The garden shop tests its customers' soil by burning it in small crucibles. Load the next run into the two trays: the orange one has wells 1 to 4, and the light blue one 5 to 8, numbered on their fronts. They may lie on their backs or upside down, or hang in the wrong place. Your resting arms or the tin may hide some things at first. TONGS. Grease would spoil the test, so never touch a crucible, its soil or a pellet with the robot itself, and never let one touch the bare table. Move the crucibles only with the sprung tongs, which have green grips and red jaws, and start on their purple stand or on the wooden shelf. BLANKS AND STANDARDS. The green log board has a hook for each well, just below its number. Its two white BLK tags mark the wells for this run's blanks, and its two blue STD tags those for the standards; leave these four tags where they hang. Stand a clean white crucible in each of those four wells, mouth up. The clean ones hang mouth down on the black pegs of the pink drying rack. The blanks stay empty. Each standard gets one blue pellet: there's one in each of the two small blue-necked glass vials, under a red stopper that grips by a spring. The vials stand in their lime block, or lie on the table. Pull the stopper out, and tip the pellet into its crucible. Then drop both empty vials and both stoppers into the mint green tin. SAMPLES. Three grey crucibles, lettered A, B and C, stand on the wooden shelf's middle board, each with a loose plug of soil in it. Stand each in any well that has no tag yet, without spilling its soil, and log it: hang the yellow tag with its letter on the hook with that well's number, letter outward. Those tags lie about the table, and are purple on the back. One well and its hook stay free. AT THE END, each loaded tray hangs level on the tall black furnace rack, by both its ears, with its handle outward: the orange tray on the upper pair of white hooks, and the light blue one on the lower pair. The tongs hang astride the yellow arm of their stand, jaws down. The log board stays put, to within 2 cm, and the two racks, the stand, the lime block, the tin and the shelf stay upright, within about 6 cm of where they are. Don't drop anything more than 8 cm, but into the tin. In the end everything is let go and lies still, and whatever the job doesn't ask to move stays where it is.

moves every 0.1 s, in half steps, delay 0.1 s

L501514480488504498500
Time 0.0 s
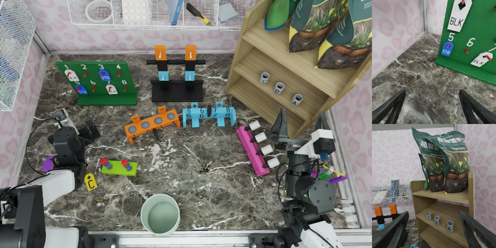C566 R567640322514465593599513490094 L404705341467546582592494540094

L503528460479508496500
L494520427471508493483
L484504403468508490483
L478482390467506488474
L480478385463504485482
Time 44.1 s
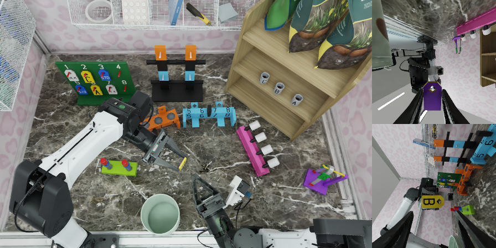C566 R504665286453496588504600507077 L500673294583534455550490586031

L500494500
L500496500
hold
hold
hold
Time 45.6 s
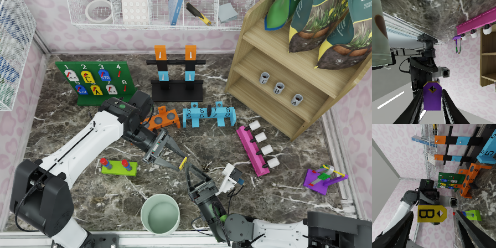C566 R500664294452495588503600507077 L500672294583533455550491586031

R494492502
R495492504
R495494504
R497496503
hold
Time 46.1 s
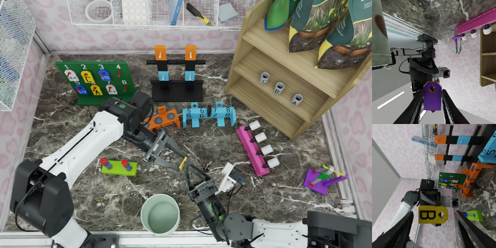C566 R499664294452494588502600507077 L500672294583533455550491586031

hold
hold
R500498500500500500474
R500500500500500500474
R500500500500500500486
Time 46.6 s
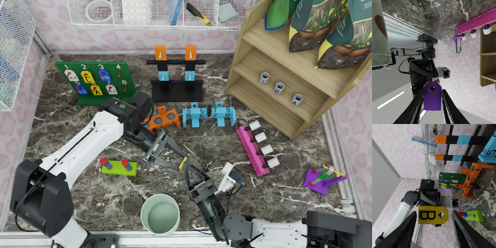C566 R499664294452494588502600507061 L500672294583533455550491586031

R500500500499500498495
R500500500499500498495
hold
R500500500500500500506
hold
hold
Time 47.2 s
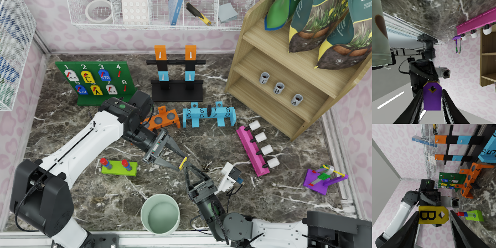C566 R499664294452494588502600507056 L500672294583533455550491586031

hold
L500500500502500499516
L500500500502500499516
L500500500502500499510
hold
hold
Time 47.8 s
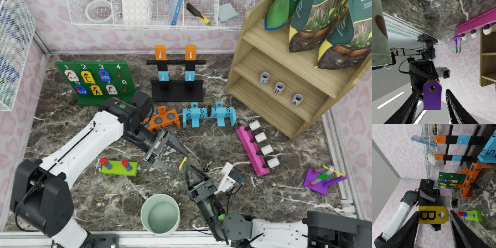C566 R499664294452495588502600507056 L500672294583533455550491586046

hold
L480494498500502500500
L461490494499506503500
L446482516497502503500
L438478539495498504500
L442484533495498504500
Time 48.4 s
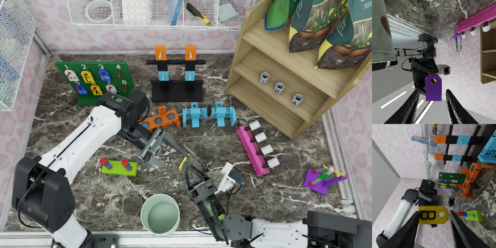C566 R499664294452495588502600507056 L497670295583533454552489585046

L451490514496498506500
L468494490492500508500
L479496485490502508500
L484496487490502506500
L486496488490500506500
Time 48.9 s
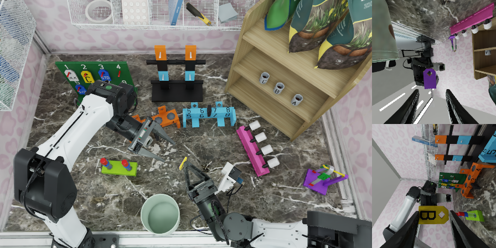C566 R499663294452494588501600507056 L491669301584533457549486586046

L486496488490500506500
L487496490490500506500
L487496490490500506500
L490494487490500506500
L492494486487500505500
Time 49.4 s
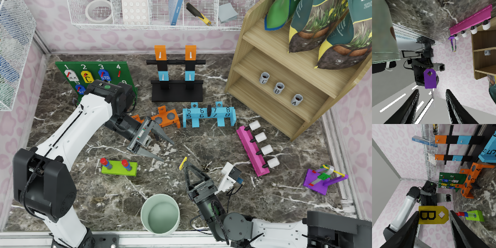C566 R499664294452494588501600507056 L490669302584534458549485586046

L494494485487500505500
L496492484487500505500
L496492484487500505500
L496492484486500503500
L496492484486500503500
L496492484486500503500
L496492484486500503500
L496492484486500503500
L496492484486500503500
L496492484486500503500
L496492484486500503500
L496492484486500503500
L496492484486500503500
L496492484486500503500
L496492484486500503500
L496492484486500503500
L496492484486500503500
R493504503507500484500 L485500478493502509500
R485506506513500469500 L473506472500502515500
R470508517524502447500 L447512466516502524500
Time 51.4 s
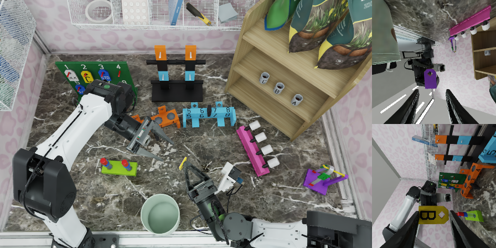C566 R499664295452495588504600508056 L490669302584535458550485586046

R457506526532502431500 L426516461533500532500
R451506538539502417500 L400520461550498542500
R449506545541502410500 L386530465562496550500
R451508548541500405500 L376544473569492558500
R449508549541500405500 L375556485575488560500
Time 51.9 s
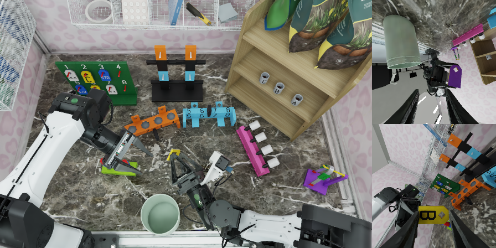C566 R490664301453497588543587526056 L474669292575558469551478583046

R446512553542498403500 L373564501578484563500
R442514554542498403500 L374566520583480565500
R434512555542498403500 L382562540582478561500
R428510556541498405500 L389554550580478558500
R422510558541496405500 L407544562570478549500
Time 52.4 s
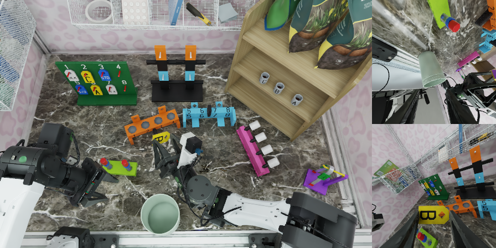C566 R478667313454501589580543542056 L450677278552586498551471581046

R421512561541496405500 L420534568565480542500
R423516564541494405500 L444518564550486531500
R425518564541492405500 L460506560539490521500
R429522564539492406500 L475498565534494514500
R431524563539490406500 L480498567531496511500
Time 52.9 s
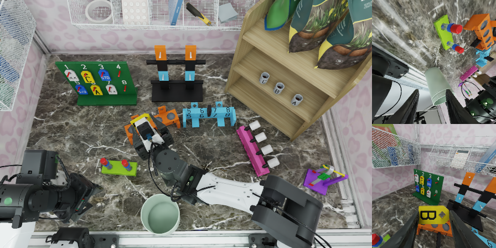C566 R462671326452504588587484548056 L440682275536592516550467580046

R435528563540490408500 L484498567532498510500
R440532564540488408500 L485498569532498509500
R447536565538486409500 L485496569532498509500
R449536566538486409500 L487496568532498509500
R453534565537484411500 L489494567532498509500
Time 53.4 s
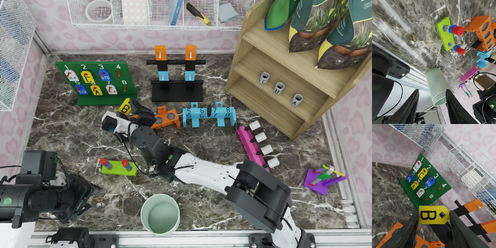C566 R451677338450509586564436543056 L439682275535593516550468581046

R455538564538484413500 L491492567530498505500
R462540559534484419500 L496490562529500503500
R467540557530484425500 L499488555526500500500
R476534547523486441500 L500488548522500500500
R483526542520488453500 L501490539520500501500
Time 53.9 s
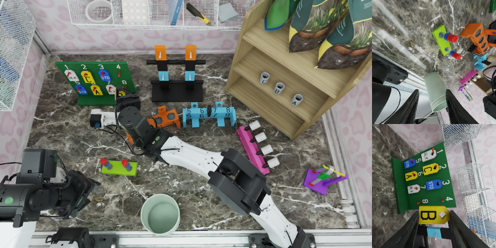C566 R444685354448516584516405528056 L438683279531593522550465579046

R489522541513492469500 L500492530515500500500
R489518546508494482500 L500494522511500500500
R493512542504498494500 L501496513
R498506538501502502500 L502498504
R498502522
